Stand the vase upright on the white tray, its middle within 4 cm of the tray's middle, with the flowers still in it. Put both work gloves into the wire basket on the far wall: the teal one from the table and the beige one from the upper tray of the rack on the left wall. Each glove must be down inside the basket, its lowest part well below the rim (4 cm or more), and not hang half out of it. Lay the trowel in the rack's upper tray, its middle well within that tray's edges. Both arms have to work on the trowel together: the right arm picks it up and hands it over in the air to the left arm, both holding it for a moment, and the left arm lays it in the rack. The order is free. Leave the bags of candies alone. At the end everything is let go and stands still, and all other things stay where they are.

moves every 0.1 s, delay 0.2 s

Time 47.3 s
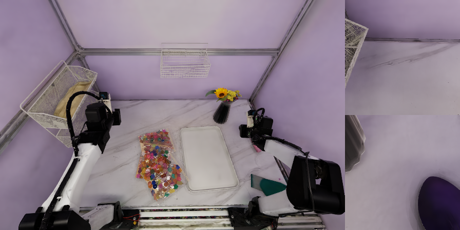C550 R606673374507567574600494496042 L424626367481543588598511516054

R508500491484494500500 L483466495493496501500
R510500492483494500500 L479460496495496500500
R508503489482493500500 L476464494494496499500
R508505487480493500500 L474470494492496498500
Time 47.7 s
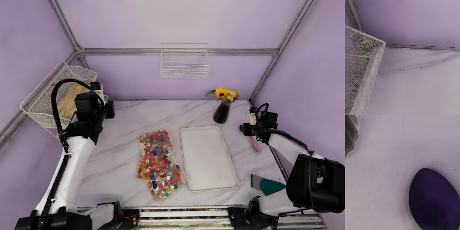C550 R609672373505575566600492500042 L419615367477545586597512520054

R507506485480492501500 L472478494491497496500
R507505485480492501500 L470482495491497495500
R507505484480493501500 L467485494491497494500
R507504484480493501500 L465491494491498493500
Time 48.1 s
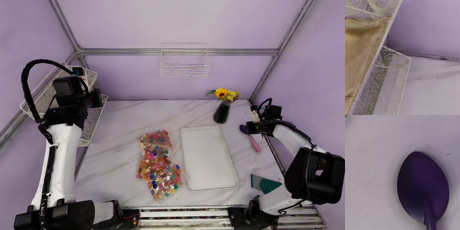C550 R613672371503586551599492508042 L406602367472549582596510527054

R507504483480493501500 L464497494491498493500
R509504482480493501500 L464503494491498492500
R508504481481493501500 L467508495491499492500
R508504482482494501500 L473511495492500493500
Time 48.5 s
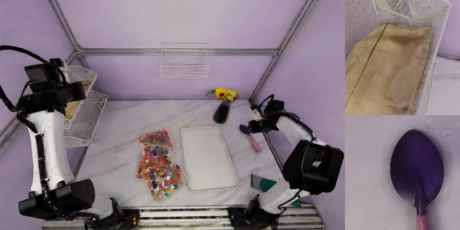C550 R616672369500592538599494514042 L394599366469555578594506533054

R506503483484495501500 L479513495493501493500
R505502484486496501500 L485511495495501494500
R504502486488496500500 L488507497497502495500
R503501487490497500500 L490505497497501497500
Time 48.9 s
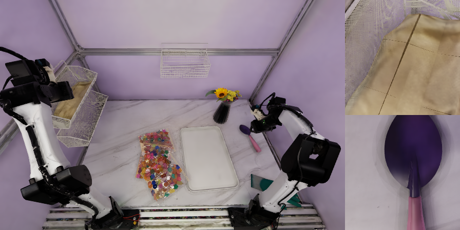C550 R619673367499597525598496520042 L383602365471562573593501536054

R503501489492498500500 L494502499498502498500
R505500489491498501500 L498501499
R507500490490497501500
R509500489488497501500
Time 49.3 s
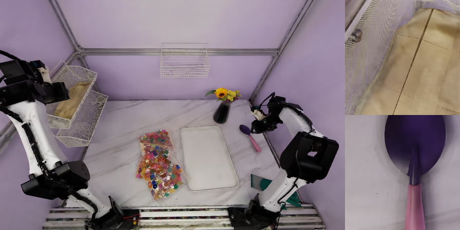C550 R619673365498598520598497522042 L381603365473563572593500536054

R508501487486496501500
R506501485486496501500
R503500486489497501500
R501501486492498501500
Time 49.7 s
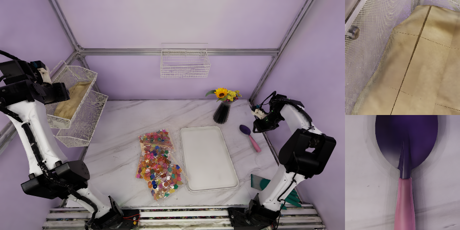C550 R622673366499599512597498525042 L381603365473564572594500535054

R500500488494499501500
R500500491495499501500
R500499492496499501500
R500499493496499501500
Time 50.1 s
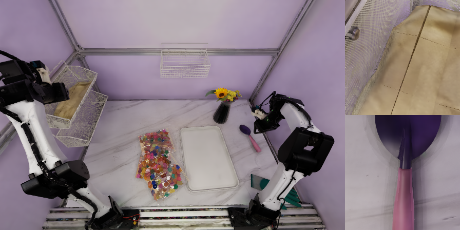C550 R622673364498600508597499526042 L381603365474564572594500534054

R501500495497500501500
R501501496
R500501498
hold
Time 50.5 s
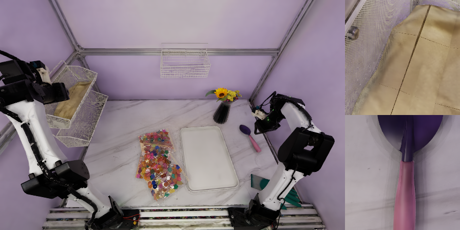C550 R623673362498600505596501526042 L381603365474564572594500534054

hold
hold
hold
R499514504495501498500 L496513503497499499500
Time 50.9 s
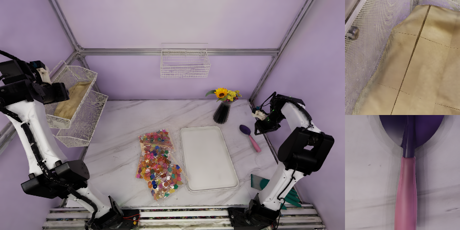C550 R623673362497600505596501526042 L381603365474564572594500534054

R499529508490503497500 L493525506493499497500
R499531507489504497500 L492528507493500497500
R497536504489504497500 L492534507491500497500
R496531501491504497500 L494531504492499498500
R497526502493504497500 L496526502494499499500
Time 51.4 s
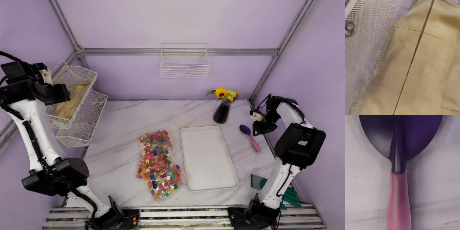C550 R624684364500600493597502524042 L379610367476569569594499534054

R498525502496503498500 L496523502495499499500
R498522502499502498500 L496518502
R498518501 L497511502
R497518499 L497510501
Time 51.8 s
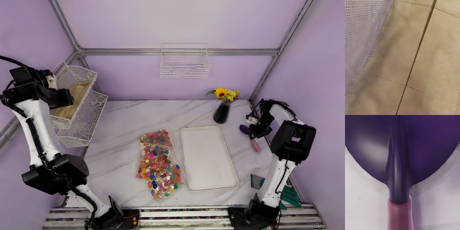C550 R624691364501599488597502522042 L379617367478573565594498534054

R497513500 L499505499
R497512500 L500507497
R497512500 L500510496
R496514498 L501513496
